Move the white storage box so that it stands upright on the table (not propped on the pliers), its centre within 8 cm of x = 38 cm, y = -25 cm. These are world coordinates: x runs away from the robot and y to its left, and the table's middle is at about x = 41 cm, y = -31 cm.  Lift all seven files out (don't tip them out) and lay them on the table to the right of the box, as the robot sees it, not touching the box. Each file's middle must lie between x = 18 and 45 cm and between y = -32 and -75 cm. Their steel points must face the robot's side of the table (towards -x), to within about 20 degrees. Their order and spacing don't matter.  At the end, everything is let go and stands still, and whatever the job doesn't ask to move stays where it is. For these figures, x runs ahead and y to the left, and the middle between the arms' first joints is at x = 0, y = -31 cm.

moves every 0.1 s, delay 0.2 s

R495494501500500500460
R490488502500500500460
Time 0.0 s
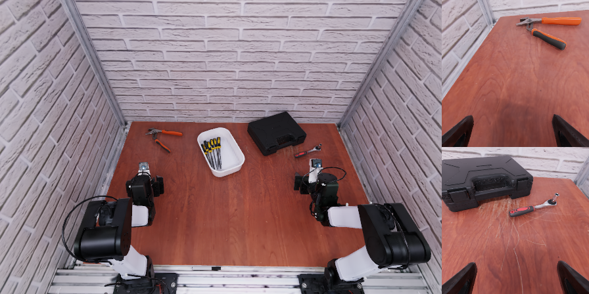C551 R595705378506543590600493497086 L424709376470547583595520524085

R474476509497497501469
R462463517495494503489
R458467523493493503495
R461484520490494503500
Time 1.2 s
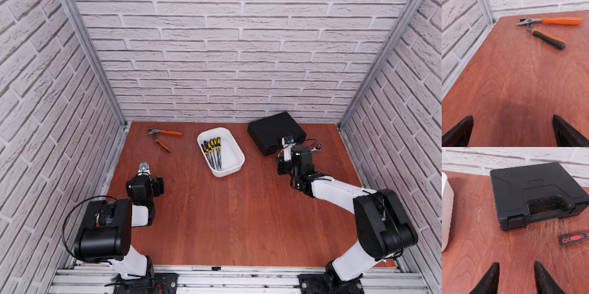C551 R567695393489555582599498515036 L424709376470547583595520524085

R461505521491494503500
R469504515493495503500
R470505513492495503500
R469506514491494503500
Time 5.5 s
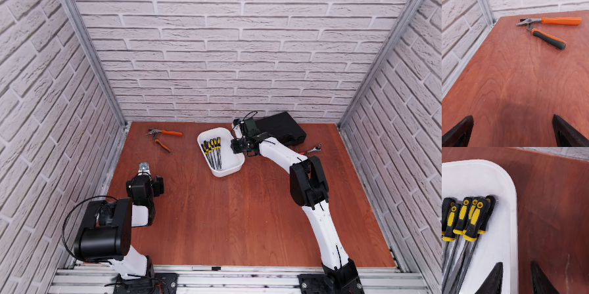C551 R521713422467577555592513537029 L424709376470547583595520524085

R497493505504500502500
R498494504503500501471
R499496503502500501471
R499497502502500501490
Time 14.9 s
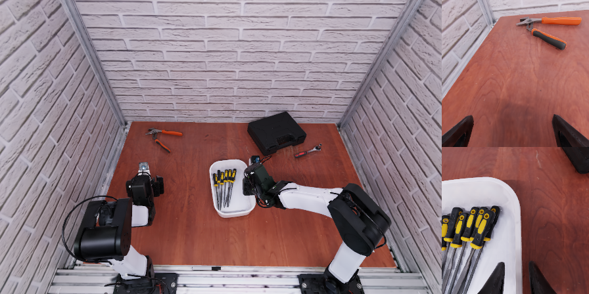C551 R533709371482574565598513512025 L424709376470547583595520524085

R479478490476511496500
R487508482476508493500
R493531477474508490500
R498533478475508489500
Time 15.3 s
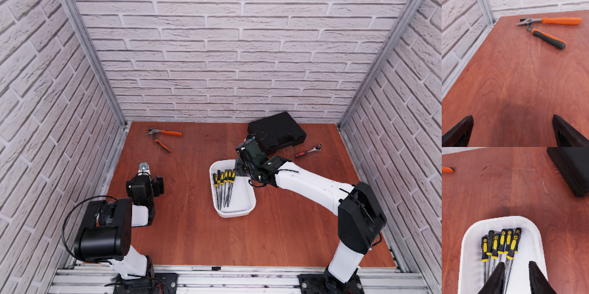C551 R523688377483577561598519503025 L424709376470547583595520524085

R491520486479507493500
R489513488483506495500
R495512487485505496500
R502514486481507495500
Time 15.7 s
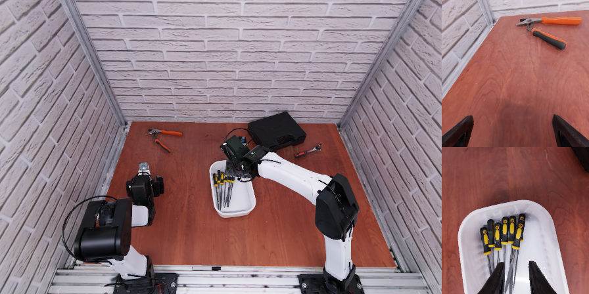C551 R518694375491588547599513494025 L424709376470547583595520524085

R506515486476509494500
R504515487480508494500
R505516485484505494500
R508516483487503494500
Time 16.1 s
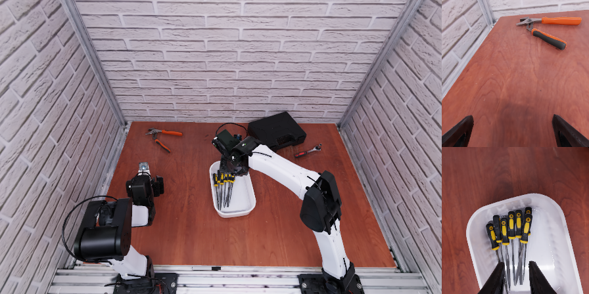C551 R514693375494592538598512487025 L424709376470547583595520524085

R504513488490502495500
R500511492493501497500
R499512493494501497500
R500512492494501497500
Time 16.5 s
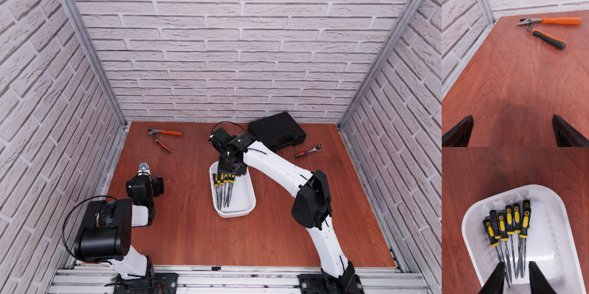C551 R514694374497595531598508483025 L424709376470547583595520524085

R501512492494500497500
R503511492494500497500
R504511492494500497500
R503511493494500497500
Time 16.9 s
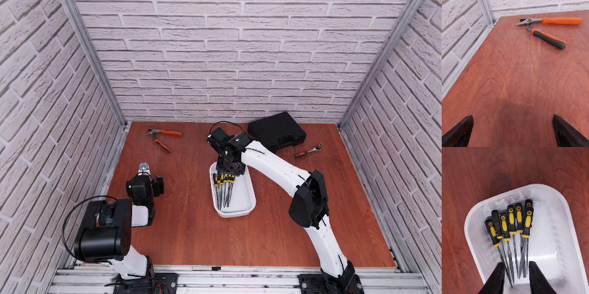C551 R513694374498595530598508482025 L424709376470547583595520524085

R503511493495500497500
R503511494495500497500
R503507495497500498500
R502504497
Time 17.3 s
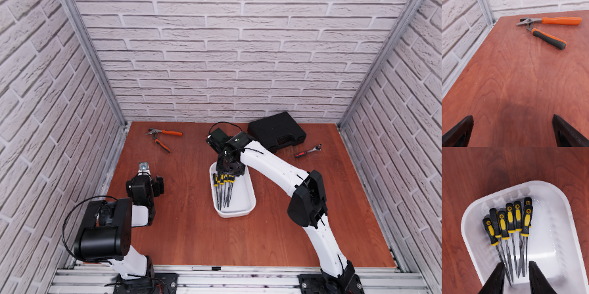C551 R513696373499596528598506482025 L424709376470547583595520524085

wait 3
R504505505500503499500
R507510511501506499500
R509523516502509498500
R511534519502511497500
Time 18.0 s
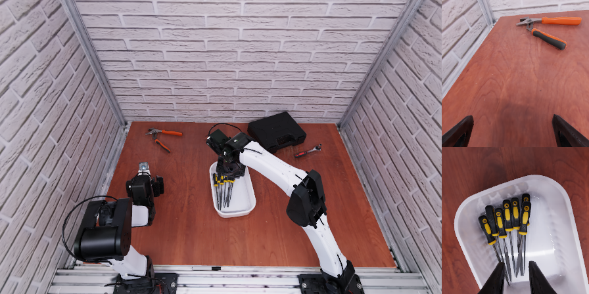C551 R513697372500597526598505481025 L424709376470547583595520524085

R513539523503513497500
R514538527505513497500
R510531522505510498500
R506524517506506499500
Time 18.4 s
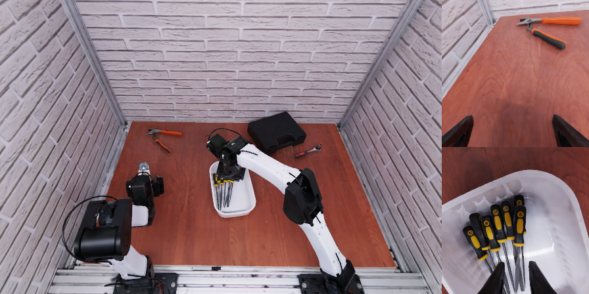C551 R515707374505597524596502473025 L424709376470547583595520524085

R502518513505503500500
R502516511505502500500
R501510511505502500500
R502508509504502499500
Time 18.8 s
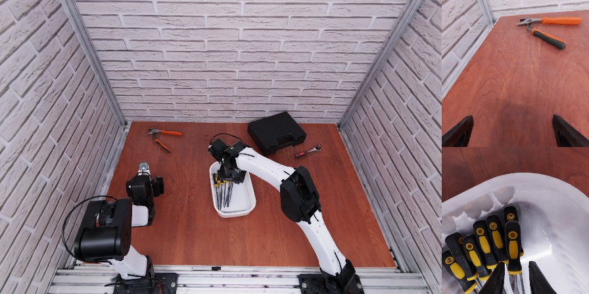C551 R517715377507597524594501467025 L424709376470547583595520524085

R503504509504502499500
R504503508503501499500
R505503508503501499500
R505503507502501498500
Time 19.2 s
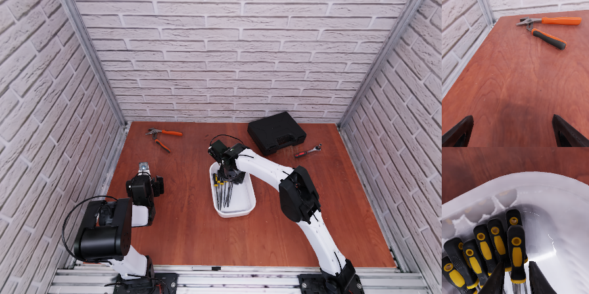C551 R516717378507596526594502467025 L424709376470547583595520524085

R504502506502501498500
R504501505
R503500505
R502500504
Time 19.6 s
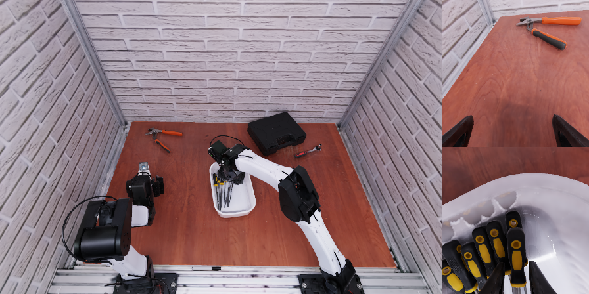C551 R517718378507596527594502466025 L424709376470547583595520524085

R501500503501500500475
R500500501500500500475
R500500500500500500486
R500500500500500500486
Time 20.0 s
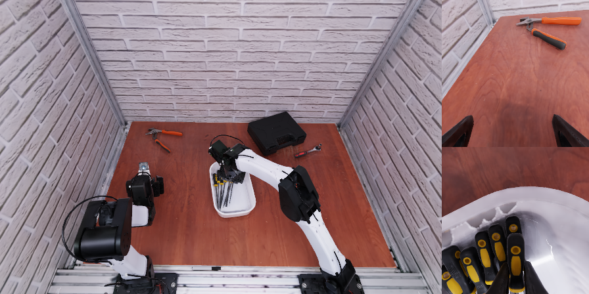C551 R517718379508596528594502466014 L424709376470547583595520524085

R500500499500500500486
R500493499
R500486499
R500467498
R501449497
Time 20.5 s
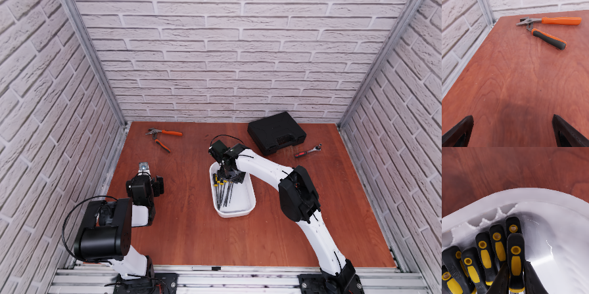C551 R517718379508596528594502466014 L424709376470547583595520524085

R510443487
R521445476
R523459473
R518465479
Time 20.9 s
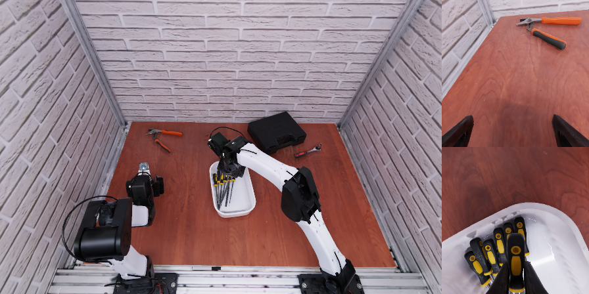C551 R517707380507595529594503466014 L424709376470547583595520524085

R512474487
R510482488
R508484490
R505482494
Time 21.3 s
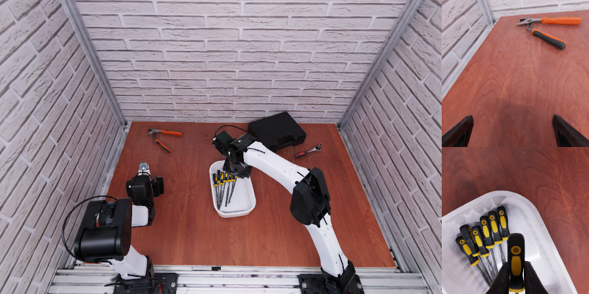C551 R522701374509596527594500466014 L424709376470547583595520524085

R502479497503500503490
R501479498503500503490
R501480498503500503490
R501480498503500503490
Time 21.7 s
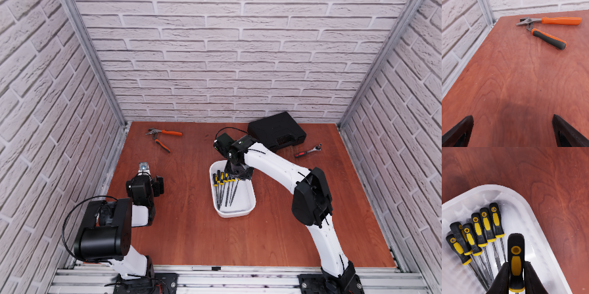C551 R524702373511596526594499466014 L424709376470547583595520524085

R501482498503500503490
R501489498
R501498498
R500504499
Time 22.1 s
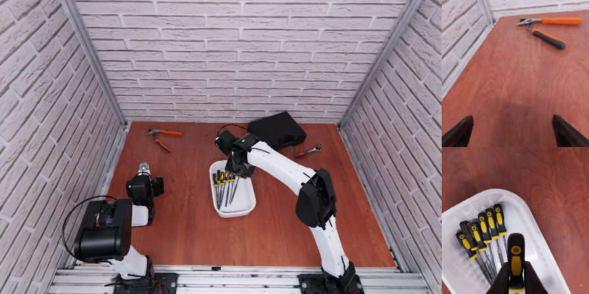C551 R524697373508595529594502466014 L424709376470547583595520524085

R500505499
R499504500
R499504500
R500504500
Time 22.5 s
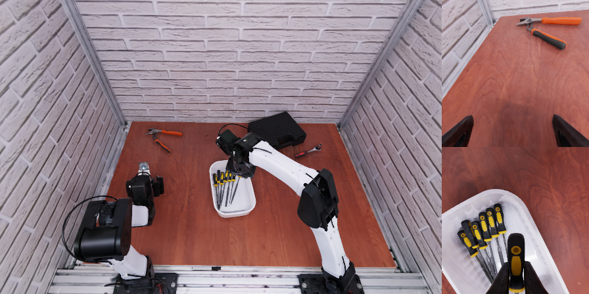C551 R524696372508595529594503466014 L424709376470547583595520524085

R500504500
R500504500
R500504499
R500504499
R500503500
R499502500
R499502500
R499502500
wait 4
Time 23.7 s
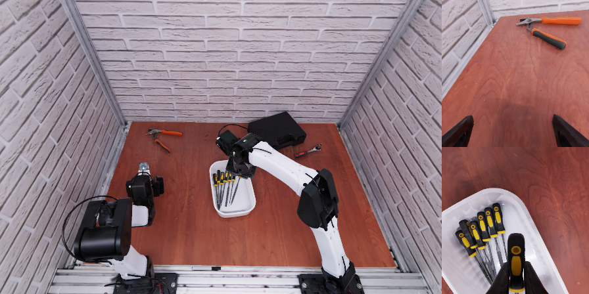C551 R524696372508596528594502466014 L424709376470547583595520524085

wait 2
R507497501499497500490
R515494501498494500490
R529492501497493500490
R539486501498492501490
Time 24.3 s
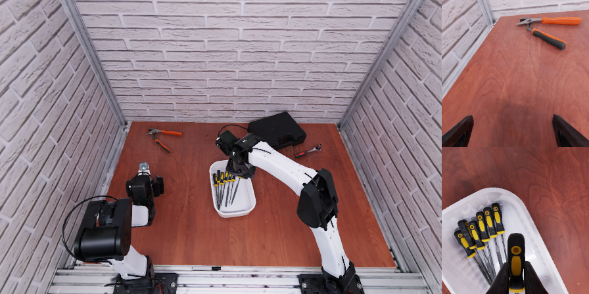C551 R525697372509596528594501466014 L424709376470547583595520524085

R542477501500492503490
R541474502502491505490
R538479502502490505490
R538487502501489504490
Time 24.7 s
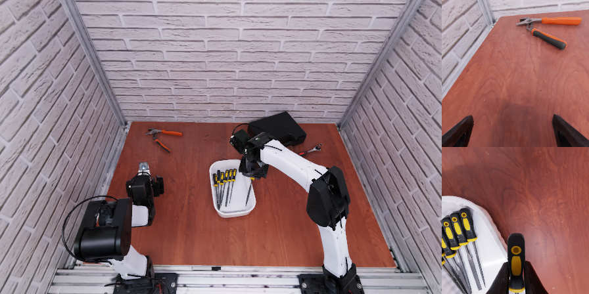C551 R539699372511597522595496470014 L424709376470547583595520524085

R525490502501490504490
R525493501501490504490
R527494501502490504490
R534496500502490504490
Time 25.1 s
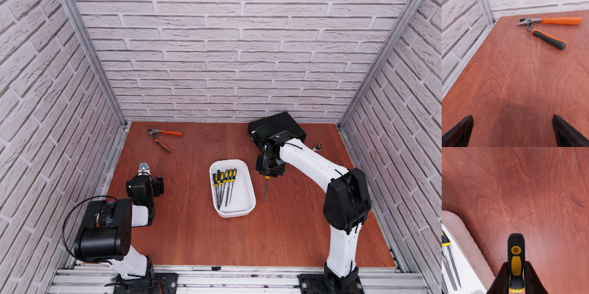C551 R552698372509598520597496474014 L424709376470547583595520524085

R526493502503492504490
R526493504503491504490
R527495504503490504490
R533497502502489504490
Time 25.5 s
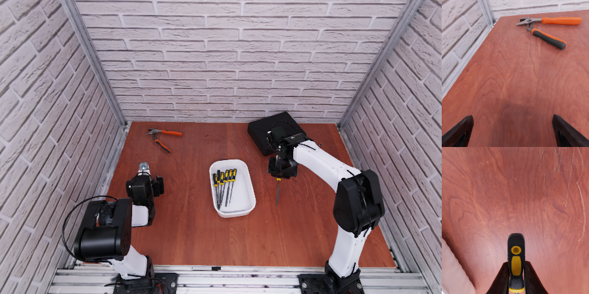C551 R564701372508598518598496478014 L424709376470547583595520524085

R526494502503491503490
R526494503504491503490
R527495503504490503490
R533498502503489504490
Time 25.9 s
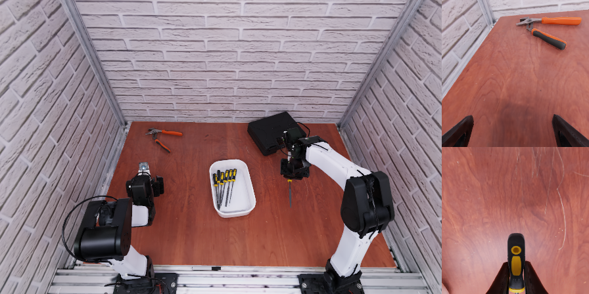C551 R576704372506599516598497483014 L424709376470547583595520524085

R527496504503492503490
R524501504503491503490
R522506504503490503490
R523512502502489503490
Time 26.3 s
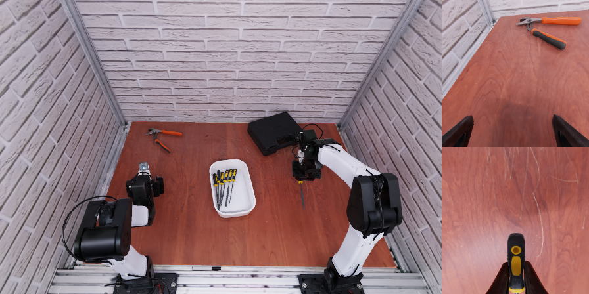C551 R587707371505599515599497487014 L424709376470547583595520524085

R520509503503491502490
R512512504503493502490
R503516505503494502490
R500518504503495503490
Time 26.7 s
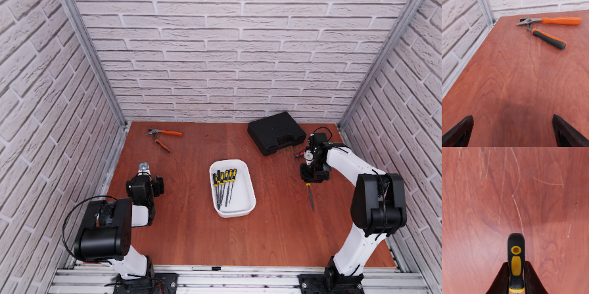C551 R596711371504599515600497492014 L424709376470547583595520524085

R499517504502496503490
R499513504502496503490
R500509505503497502490
R499506504503498502490
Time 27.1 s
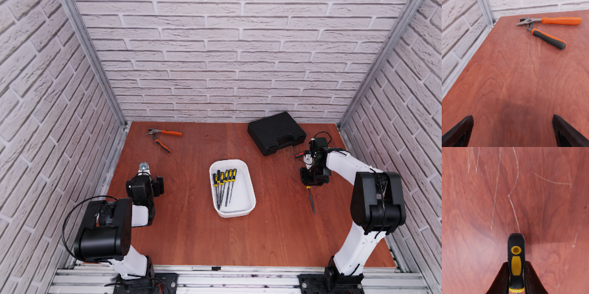C551 R597717371503599515600498496014 L424709376470547583595520524085

R498506503502498502490
R498507503502498502490
R498509502501498502490
R498508501501498502490
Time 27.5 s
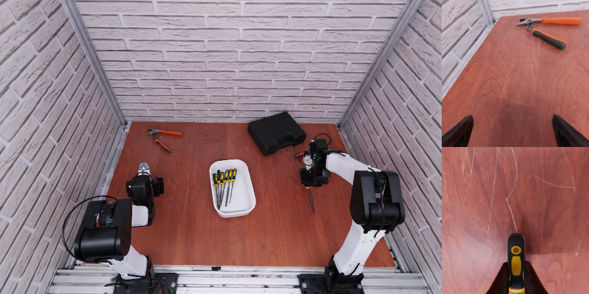C551 R597719372503599516600498496014 L424709376470547583595520524085

R498505501501498502490
R498501502501498502490
R498500502501498502490
R498500501501498502490
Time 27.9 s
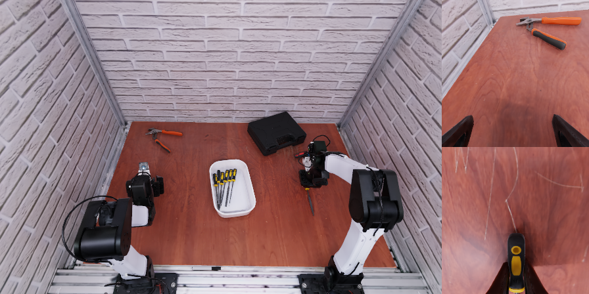C551 R597721372503599516600498496014 L424709376470547583595520524085

R498499501501498502490
R498499501
R498499500
hold
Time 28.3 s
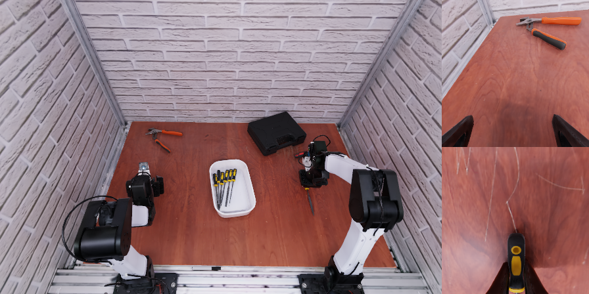C551 R597721372502599517600498497014 L424709376470547583595520524085

hold
hold
hold
hold
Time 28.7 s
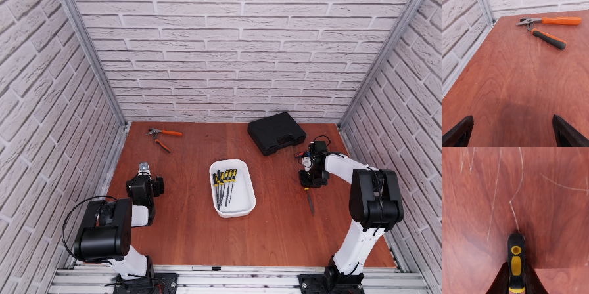C551 R597722372501599517600499498014 L424709376470547583595520524085

R500499500501501500514
R500499500500501500509
R500499500500501500507
hold
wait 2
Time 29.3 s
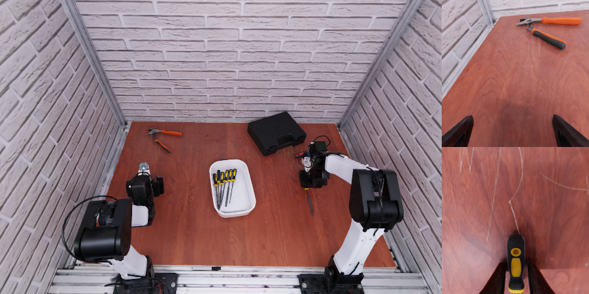C551 R597722372501599517600499498023 L424709376470547583595520524085

hold
R500489500
R499481500
R485465502502501500500
R470451504503502500500
R459454504503503499500
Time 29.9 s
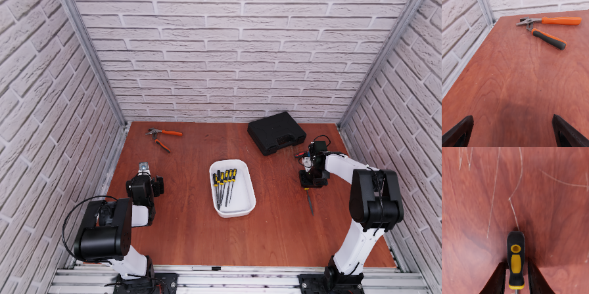C551 R597720371501599515600499497023 L424709376470547583595520524085

R454465501502503499500
R459479496500505498500
R474488494498506497500
R474487498500506497500
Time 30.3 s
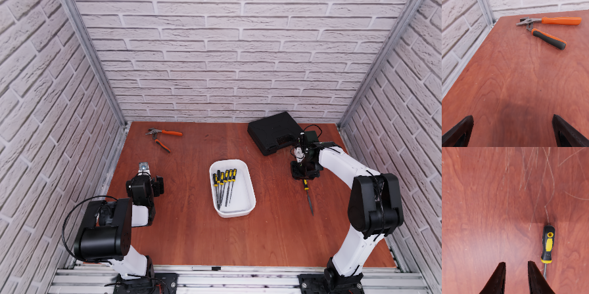C551 R583708374499598520600502498023 L424709376470547583595520524085

R471485501501506497500
R464485502501505497500
R471489501500504497500
R472493500499505496500
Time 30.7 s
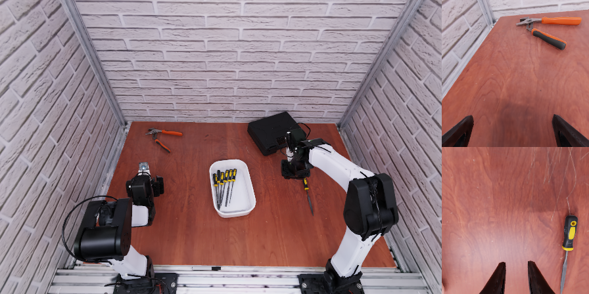C551 R572703372500598520600501495023 L424709376470547583595520524085

R471496499499506496500
R465494500499506496500
R471495500500504496500
R471496501500504496491
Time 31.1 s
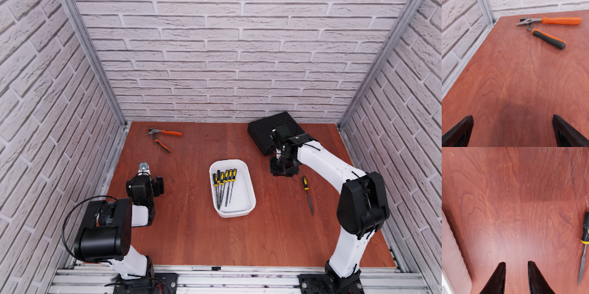C551 R560699373500598521600501492023 L424709376470547583595520524085

R471498501500505495491
R464499502500505495495
R470501500500504496500
R470503499500505496500
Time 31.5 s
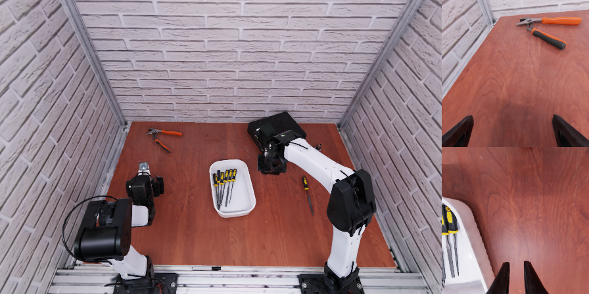C551 R548696373501598522600501490014 L424709376470547583595520524085

R471504500500505495500
R464504502500505495500
R470505501500504495500
R471508498500504495500
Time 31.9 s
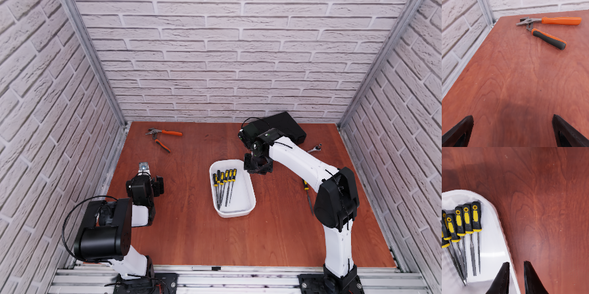C551 R536695374501597522599501488014 L424709376470547583595520524085

R472511498500505494500
R466513501501505494500
R473513500501504494500
R486523498500503494500
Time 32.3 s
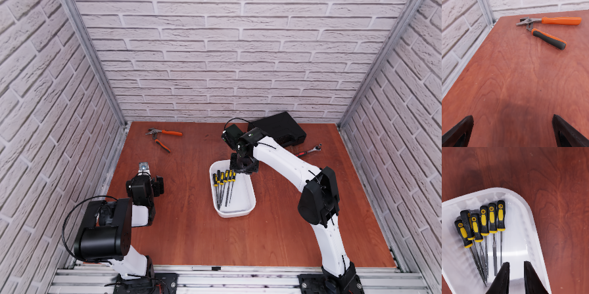C551 R524696374502597523599502485014 L424709376470547583595520524085

R500529498499503494500
R502533501500502495500
R501534503501501495500
R499530506502501496500
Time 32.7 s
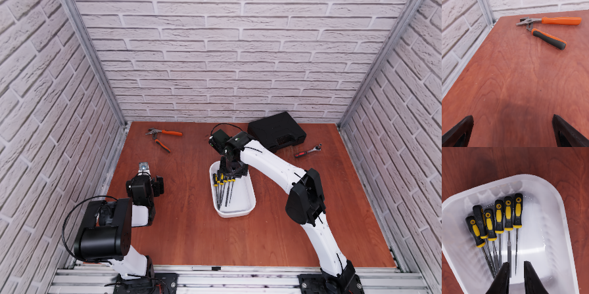C551 R517701372504598521599500484014 L424709376470547583595520524085

R498524507503501497500
R500522507503501497500
R501521505502500497500
R502520504502500496500
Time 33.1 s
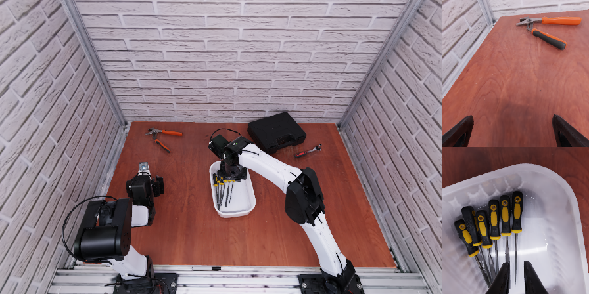C551 R517707372505598521599499483014 L424709376470547583595520524085

R502519504502500496500
R502519504502500496500
R502519504502500496500
R502517503501500496500
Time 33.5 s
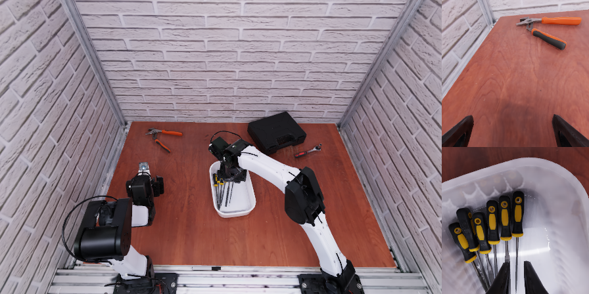C551 R517710373505598521598499483014 L424709376470547583595520524085

R503515503501500496500
R503513503501500496500
R503513502501500496500
R503513502501500496500
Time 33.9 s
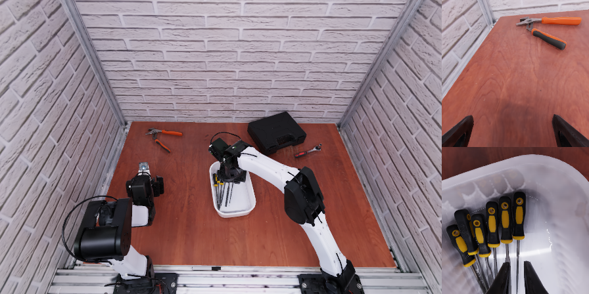C551 R516711373504598522598500483014 L424709376470547583595520524085

R504513502501500496500
R503511501501500496500
R502507501
R501502501
